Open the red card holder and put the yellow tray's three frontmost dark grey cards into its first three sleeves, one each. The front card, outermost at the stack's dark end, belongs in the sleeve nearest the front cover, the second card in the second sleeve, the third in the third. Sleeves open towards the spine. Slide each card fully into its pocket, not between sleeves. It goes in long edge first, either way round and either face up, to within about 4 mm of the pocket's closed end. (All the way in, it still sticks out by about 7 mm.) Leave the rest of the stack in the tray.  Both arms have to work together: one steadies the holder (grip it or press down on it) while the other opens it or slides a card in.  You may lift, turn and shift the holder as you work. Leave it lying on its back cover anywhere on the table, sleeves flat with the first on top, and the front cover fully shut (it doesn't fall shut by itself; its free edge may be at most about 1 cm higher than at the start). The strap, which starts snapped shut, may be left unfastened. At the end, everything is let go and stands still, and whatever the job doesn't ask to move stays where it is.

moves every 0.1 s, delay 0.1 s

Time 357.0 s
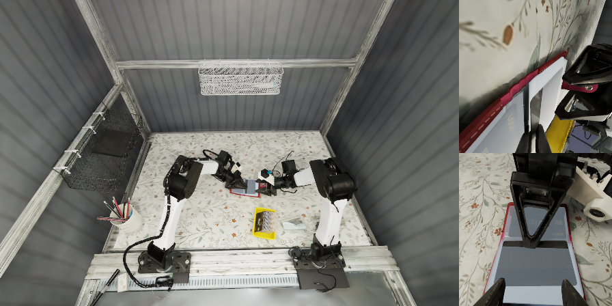C550 R527713375411545510511500599052 L515716375582554478554416497006

R506518498497503493500 L497499519508496503500
R506518498497503493500 L497499519507496503500
R506518498497503493500 L497499518507496502500
R506517498497503493500 L497499518507496502500
R506518498497503493500 L498498518507496502500
R506518498497503493500 L500498517507496503500
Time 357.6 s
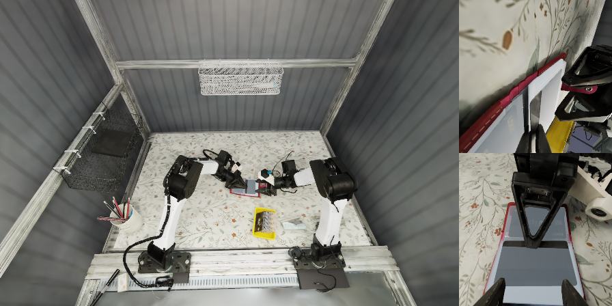C550 R527713375411545510511500599052 L516716376582554479554416496006

R506518498497503493500 L501497516507496503500
R506518498497503493500 L503497516506496502500
R506518498497503493500 L504496516507497502500
R506518498497503493500 L505496516507497502500
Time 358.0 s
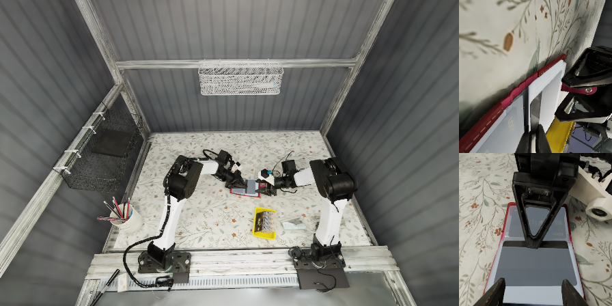C550 R527713375411545510511500599052 L516716376582554479554416497006

R506518498497503493500 L506496517507497502500
R506518498497503493500 L507495516507497502500
R506518497497503493500 L506495515507497502500
R506518497496503493500 L506496514507497502500
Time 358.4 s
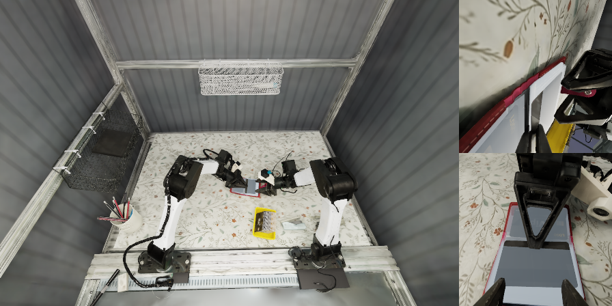C550 R527713376411545510511499599052 L516716377581555480555417497006

R506518497496503493500 L505495513506497501500
R506518497496503493500 L505495513506498501500
R506518497497503493500 L505495512507498501500
R506518497497503493500 L505495512506498501500
